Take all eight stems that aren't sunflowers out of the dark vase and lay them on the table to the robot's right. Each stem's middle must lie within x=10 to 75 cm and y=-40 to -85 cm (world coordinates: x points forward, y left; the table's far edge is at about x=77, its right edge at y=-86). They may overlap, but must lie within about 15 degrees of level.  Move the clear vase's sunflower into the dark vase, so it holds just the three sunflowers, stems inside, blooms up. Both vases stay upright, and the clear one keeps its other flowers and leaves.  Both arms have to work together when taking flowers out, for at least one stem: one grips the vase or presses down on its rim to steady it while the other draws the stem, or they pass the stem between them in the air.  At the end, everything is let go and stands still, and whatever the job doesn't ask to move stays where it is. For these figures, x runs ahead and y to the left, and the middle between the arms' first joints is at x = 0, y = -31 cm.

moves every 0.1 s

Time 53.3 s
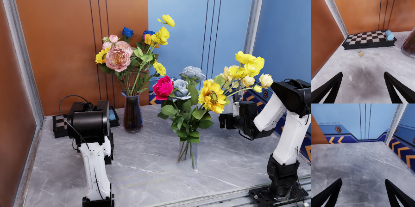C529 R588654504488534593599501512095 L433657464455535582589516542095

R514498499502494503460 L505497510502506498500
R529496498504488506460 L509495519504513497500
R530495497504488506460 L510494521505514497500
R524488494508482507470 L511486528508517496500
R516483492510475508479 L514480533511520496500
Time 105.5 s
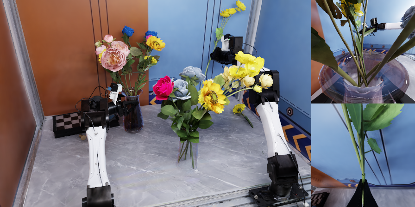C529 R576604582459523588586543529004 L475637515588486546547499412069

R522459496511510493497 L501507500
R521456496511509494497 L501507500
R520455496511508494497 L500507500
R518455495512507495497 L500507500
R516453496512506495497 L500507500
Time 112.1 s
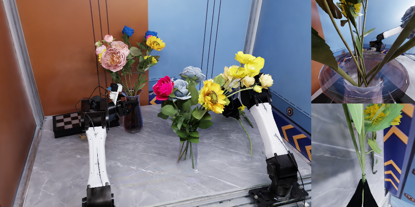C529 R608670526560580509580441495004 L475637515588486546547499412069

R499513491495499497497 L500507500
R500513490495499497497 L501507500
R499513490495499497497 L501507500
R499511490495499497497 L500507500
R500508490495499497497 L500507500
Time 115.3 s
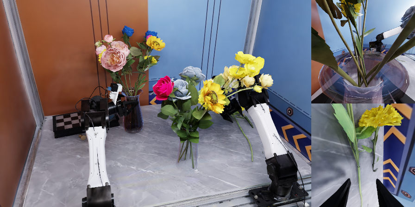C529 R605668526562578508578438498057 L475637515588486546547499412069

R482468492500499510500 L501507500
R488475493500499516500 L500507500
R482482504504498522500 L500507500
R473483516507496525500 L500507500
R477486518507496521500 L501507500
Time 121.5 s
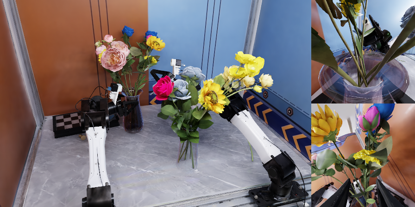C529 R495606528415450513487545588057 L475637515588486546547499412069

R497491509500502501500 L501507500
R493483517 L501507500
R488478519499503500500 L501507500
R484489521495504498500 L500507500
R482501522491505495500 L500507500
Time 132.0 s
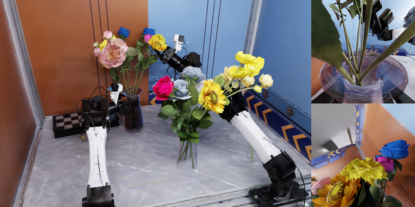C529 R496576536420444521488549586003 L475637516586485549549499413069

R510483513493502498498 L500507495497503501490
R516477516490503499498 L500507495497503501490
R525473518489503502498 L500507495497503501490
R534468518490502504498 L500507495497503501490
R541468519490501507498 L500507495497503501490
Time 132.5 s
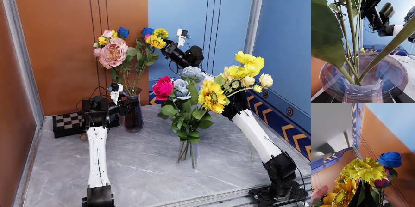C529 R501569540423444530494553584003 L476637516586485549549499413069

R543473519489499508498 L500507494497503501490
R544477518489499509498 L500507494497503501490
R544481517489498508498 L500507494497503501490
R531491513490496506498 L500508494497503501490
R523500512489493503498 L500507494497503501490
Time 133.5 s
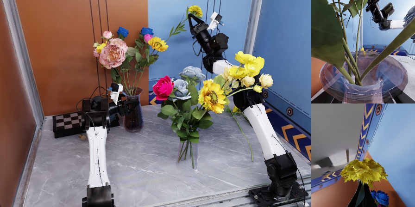C529 R539545548447426541501547588002 L476637516586485549549500413069

R491523513482481496499 L500507495497503501490
R485525511482480495499 L500508495497503501490
R479528511482478495499 L500508495497503501490
R477532513481478494499 L499508495497503501490
R477533514481478493499 L500507495497503501490
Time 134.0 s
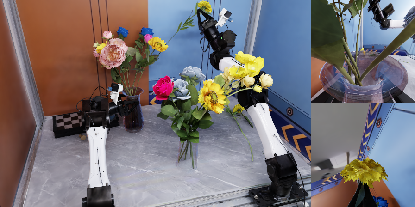C529 R548540548451423541502546589003 L476637516586485549549500413069

R477533514482479493499 L500507495497503501490
R475532513482478493499 L500507495497503501490
R472533513482478492499 L500508495497503501490
R470533513481478492499 L500507495497503501490
R471533513481478492499 L500508495497503501490
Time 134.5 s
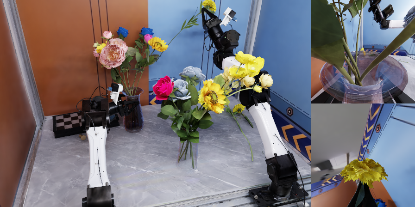C529 R552539549452422541503545589003 L476637516586485549549500413069

R470533513481478492499 L500508495497503501490
R468534513481477492499 L500507495497503501490
R465536514481477492499 L499507495497503501490
R463538515481477492499 L499508495497503501490
R462538515481477491499 L500507495497503501490
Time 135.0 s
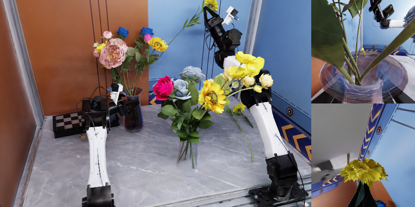C529 R554538548452422540502545589003 L476637516586485549549500413069

R462538515481478491499 L500507495497503501490
R464537516481479492499 L500507495497503501490
R470535516483482493499 L500508495497503501490
R474531514485484494499 L500507495497503501490
R479527512487487496499 L500507495497503501490
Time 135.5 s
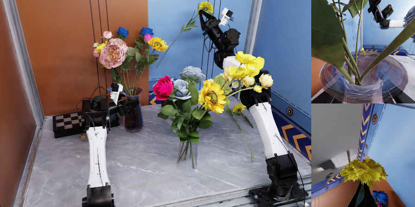C529 R548543550443429541494553584003 L476637516586485549549500413069

R485521510490491497499 L499507495497503501490
R493511505494494499499 L500507495497503501490
R499503500498497500499 L500508495497503501490
R502499498 L500507495497503501490
R503498499 L500507495497503501490
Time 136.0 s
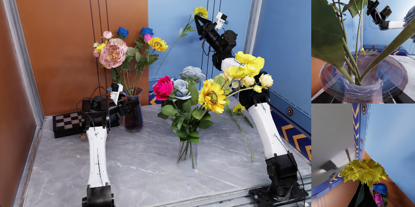C529 R545548552438434542489561579003 L476637516586485549549500413069

R503498499 L500507495497503501490
R503497499 L500507495497503501490
R503497499 L500507495497503501490
R503498499 L500508495497503501490
R502498499 L500508495497503501490
R502499500 L499507495497503501490
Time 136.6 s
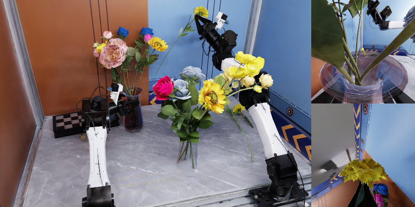C529 R545547552438433541489559580003 L476637516586485549549500413069

L500507495497503501490
L500507495497503501490
L500508495497503501490
R503511511495502495499 L500507495497503501517
R506523522491502490499 L500507495497503501517
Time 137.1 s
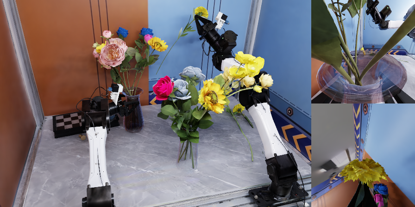C529 R545549553438434543490560579003 L476640516587486548548500412078

R505524523489501488499 L500506496496503501514
R509528524487501486499 L499489500
R510533525486500484499 L500477502
R507530520487499485499 L500476502503499498500
R507532518487499484499 L500477502503499498500
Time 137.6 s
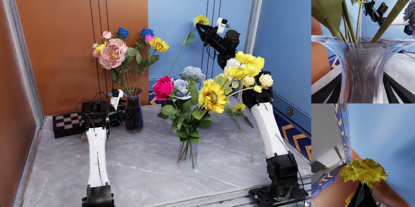C529 R549561562430452554502573568003 L475645514588489546546495411085

R508534516486499484499 L500477502504499499500
R507529512488499486499 L500478502505499500500
R510531510487499485499 L500479502506499500500
R513533509487499484499 L500482502506499500500
R512528506488499486499 L499491502504498500500
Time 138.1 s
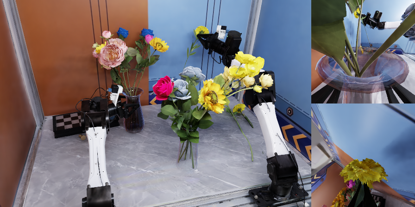C529 R553576569425475561516583554003 L476639515588487545545498411085

R514529502488499486499 L499499502
R515529499488500485499 L499502502
R513523496490499486499 L499503502
R515522492489499486499 L499503501
R517520489490499486499 L499503501
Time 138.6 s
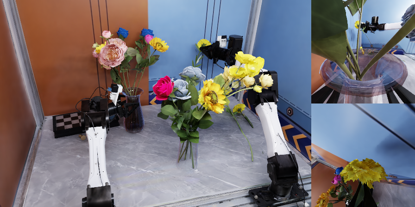C529 R558594573424501565532587537003 L475639515588487546547499412085

R516514487492499487499 L500503500
R517514484492499487499 L500503500
R518514482491499486499 L500502500
R517511481492499487499
R519512480492500487499 L495501496498501500500
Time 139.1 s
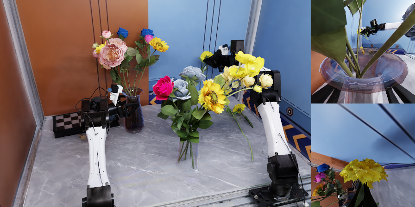C529 R564610571426524563547586522003 L475639515587487547547499412085

R521512479492500486499 L489502491497502501500
R520509479493500487499 L488502489496503502500
R521511478492501486499 L480501486497503502500
R522513476492501485499 L474501484498502503500
R521510476492501486499 L475502484499502503500
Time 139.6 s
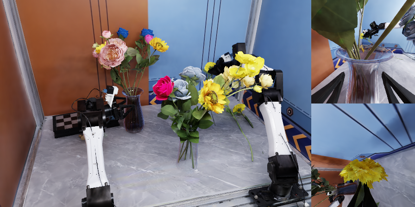C529 R571624566433546559561579508003 L469640512587489547547496412085

R522511475492500486499 L473504482499502503500
R523513474492500485499 L472503481499501504500
R522511475492500486499 L475503481498501504500
R522512473492501486499 L483500486498496503500
R523512473492501486499 L493495492500491501500
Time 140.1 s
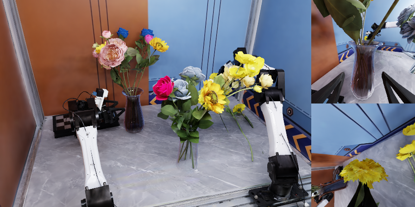C529 R578637558444565551575567497003 L459641506586493551551495414085

R522510474492500487499 L499495496501488500500
R523509475492500486499 L500484498502484499500
R523512474492500485499 L502476497503482499500
R521512475492500486499 L503472497503483499500
R520516475491500485499 L505466498505482499500
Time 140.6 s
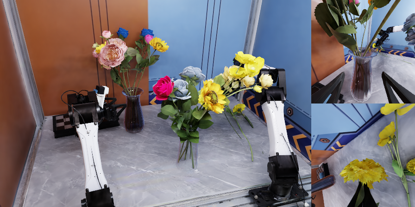C529 R586649550457581540585551488003 L460632502574490566566496425085

R519516477491500485499 L505467499505481498500
R517514479492500486499 L505475499503482497500
R513521480491500486499 L505477501504481497500
R511527483491500485499 L504480502504480497500
R508527486492500487499 L502485503504482498500
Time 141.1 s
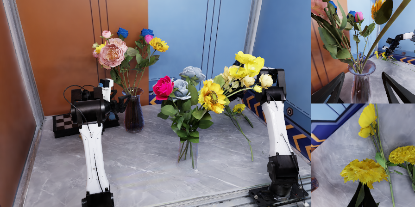C529 R593658545474591532593533483003 L464621500558485580581498441085

R502534489494499492499 L502487501504480498500
R499540492495499496499 L500489500504480498500
R498538495496499499499 L500492498504481498500
R498530501 L499492496505481498500
R497523503 L497493494505481498500
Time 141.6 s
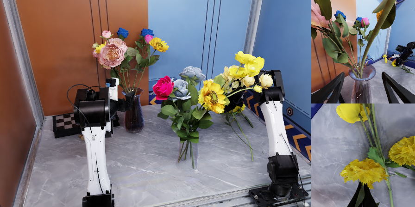C529 R594671541479594526595526482003 L467618499538482591592498461085

R496519503 L497492492506483499500
R496515502 L496489494506487499500
R496510502 L495488493507488499500
R497506500 L496490492507489499500
R497505499 L499491490506490500500
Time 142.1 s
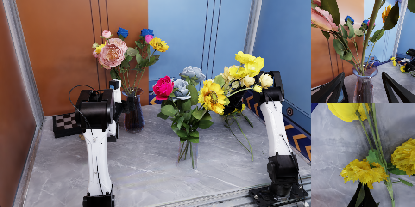C529 R594674543479594528595526482003 L467618496523480595597498476085

R497505498 L500491490506491500500
R496505497 L499489490507491500500
R497505497 L499489490507492499500
R497505497 L499491493506494499500
R497504497 L499492496505497500500
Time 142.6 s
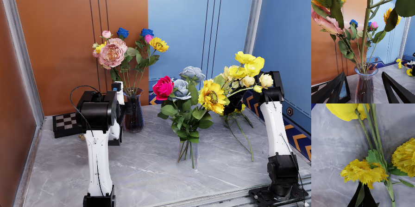C529 R594675543479594528595526482003 L467617493513477596599498487085

R497502497 L499491498505499500500
R497500498 L501492498504500500500
R497499499 L502493498504501500500
R497498500 L502493498504501500500
R498499500 L503495499503501500500
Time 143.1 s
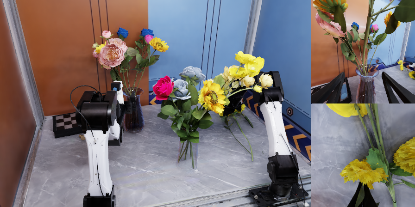C529 R593675542479594527595527482003 L466615492511474596599499488085

L503497499
L502500500
L501502501
L501502501
L501503501
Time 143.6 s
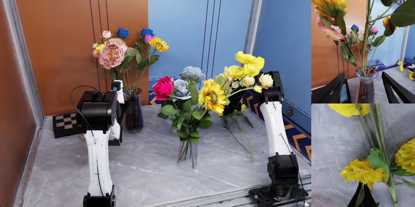C529 R593675542478594527595527483003 L466614492511472595599499488085

L500503501
L500503501
L500503501
L500503501
L500503501
R500499501501500499529 L500503501499500500460
R500499501500500499529 L500502501499500500460
R502484498501500500520 L500502501499500500460
R504470496 L500502501500500500480
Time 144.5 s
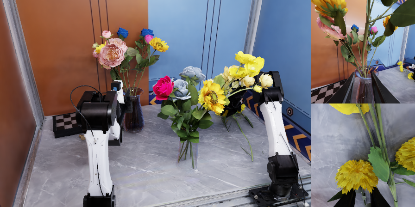C529 R593676541478594525595527482029 L466614492511472595599499488033

R505468496 L500502501500500500488
R506454497
R508442496504500500500
R507443497505500500500
R505452499505500500500 L501496511
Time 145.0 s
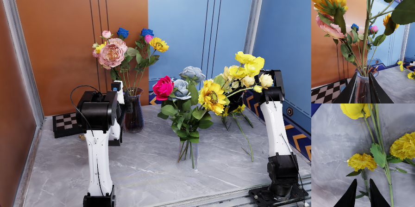C529 R593667540478595524595526483029 L466615492511473596599499488027

R505466498504500500500 L502493521502501499500
R505478498 L502492521
R505482498 L502494521
R505481501504501500500 L503497518
R505481502504501500500 L503497519500501499500
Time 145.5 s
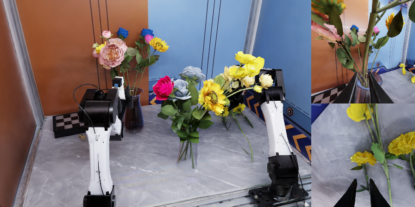C529 R593664539478595524595526483029 L467612500512470595599499487027

R505482502504501500500 L503498515
R505485502504501500500 L502500513
R504490501 L502499511
R502498500 L502497512500500499500
R500505500 L502498512
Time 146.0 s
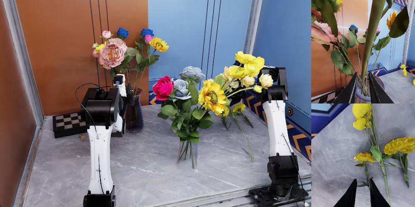C529 R594658539478593528595527483029 L468612504513469594599500487027

R499508499 L502499512
R499507500 L501499510
R499506500 L500499507
R499505501 L500499505
R499505500 L500500504
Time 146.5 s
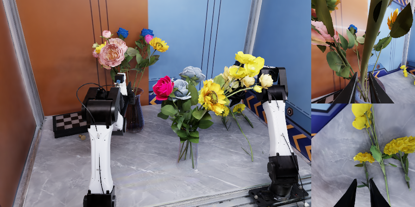C529 R594658539478593528595527483029 L468611506513469594599500486027

R499505500 L500500504
R499504499 L499500504
R499503500 L499500504
R500503500 L499501503
R500503500 L499501502
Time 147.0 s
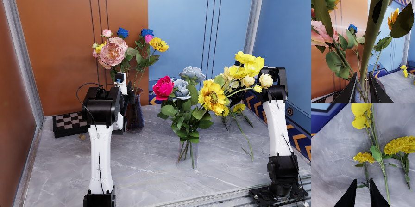C529 R594659539478593528595527483029 L468611507513469594599499486027

R500503500
R500503500
R500503500
R500503500
R500503500
R501502500
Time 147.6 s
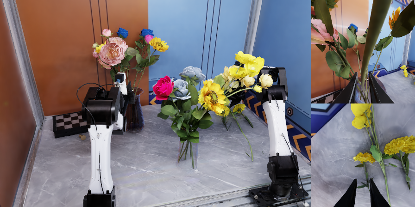C529 R594659539478594528595527483030 L468611507512470594599499487027

hold
hold
hold
hold
hold
R507485499502497501516 L500499500501500500473
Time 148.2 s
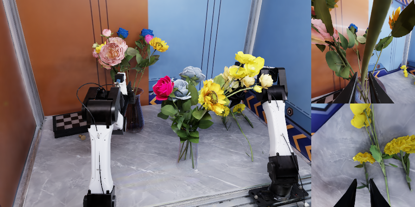C529 R594659539478594527595527483033 L468611507512470595599499487019

R514472499504494503516 L500499500501500500473
R520460498506491505509 L500499500501500501490
R517464498506492505500
R515460494506491505500
R511454490507490505500
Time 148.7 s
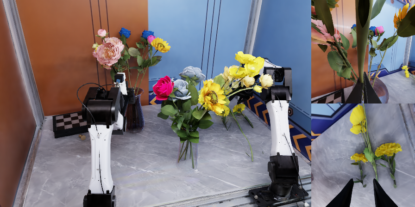C529 R602653540474592529595530490045 L468612507511470595599499488004

R512443489509488506500
R508449490509490506500
R511438483512490506500 L500486496
R511429476514489506500 L499473492
R508417467516488506500 L499458488
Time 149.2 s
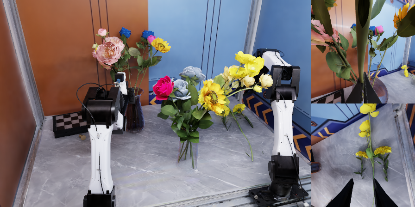C529 R608638536466588534593536503045 L468611507512471595599499487003

R504433473513490505500 L499460488
R500434470514490504500 L498451486
R498437464514490504500 L498450486501500501497
R498433455515491504500 L498445486
R497429446518492504500 L499436483
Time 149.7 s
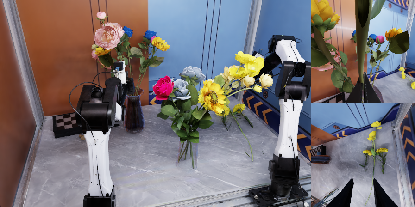C529 R611616525460580544592537516045 L468596504513472595599500486003

R493428443520492504500 L499433481502499501497
R480434445520490503500 L499435481
R470438451520489502500 L498439481
R460445456519488502500 L497442481
R454448459518487501500 L497443480501500501497
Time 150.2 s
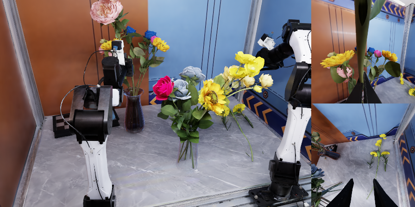C529 R605593506455569557589532532045 L469575499513471595599501486003

R447450461517486501500 L498443478
R445451462517486500500 L498445477
R446453462516487500500 L497447477
R447453462516489500500 L497448477499499501497
R455457467514492500500 L498452479498499502497
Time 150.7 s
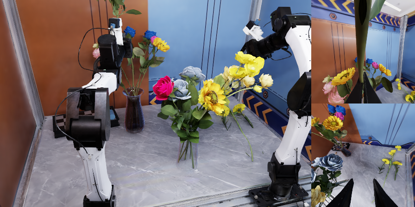C529 R582577492444560557581523554045 L469554494515468594599502485003

R463460471514494501500 L500457481498499503497
R469463475513495501500 L501461483497498504497
R481472482510498502500 L501474486497498503497
R480471482511498502500 L504477486497502500497
R478470479511497502500 L507479487496506497497
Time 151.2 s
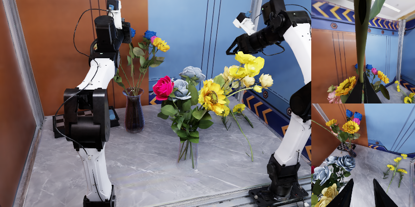C529 R570570484440556557575517563045 L470540490516469594599504484003

R471465474513495502500 L511473486497510494497
R481467479512497503500 L510476488498509495497
R483468480512497503500 L515483489497511494497
R480468478512497504500 L521490490494512493497
R472465474513494504500 L527489488493514492497
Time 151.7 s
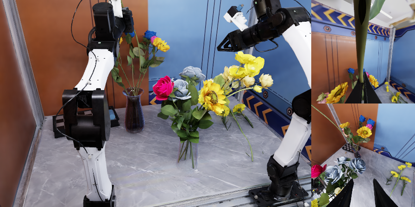C529 R558562475434551555568510572045 L476531486526468591596497471003

R481470480511497504500 L521490489495511493497
R484470482511498505500 L521488485496511493497
R480471481511497505500 L522489484495512493497
R473469476512495505500 L528486481495514492497
R481471483511497505500 L521488484496510494497
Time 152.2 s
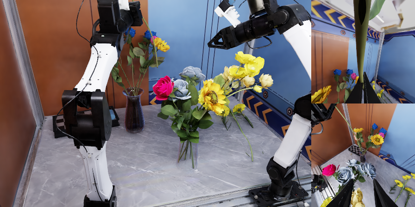C529 R547555465427545552559502580045 L486525481539469587589488456003

R482473486510498506500 L521490483495510494497
R480474484510498506500 L523493482494511494497
R472471478511495506500 L528492479493514493497
R481473484510497506500 L520493483495510495497
R483473486510499507500 L519494481494510495497
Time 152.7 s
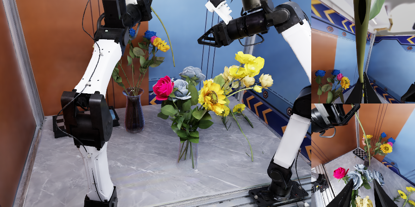C529 R537550457423539549552495585045 L496521474550469581580480443003

R482474484510499507500 L520496480493511495497
R477472478511496507500 L523496478493512495497
R481473483510497507500 L519496479494510496497
R492478494507501507500 L515496480495509497497
R499482500505502506500 L512496481495507497497
